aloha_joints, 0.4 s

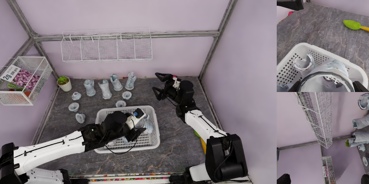R joints 8 82 52 28 -32 99, 426 -154 306, 76 65 -5, -15 11 -98, 88. L joints -62 78 60 -13 -6 3, 218 -60 238, 49 -70 -52, -84 -53 -9, 61. Camera -116 -50 876, 64 -1 -77, -3 -100 -1
[-1.074, 1.367, 1.039, -0.225, -0.110, 0.050, 0.68, 0.144, 1.437, 0.907, 0.483, -0.567, 1.730, 0.99]

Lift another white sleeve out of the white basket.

[-0.967, 1.200, 0.844, 0.190, 0.177, 0.108, 0.22, 0.168, 1.345, 0.820, 0.482, -0.506, 1.739, 1.00]
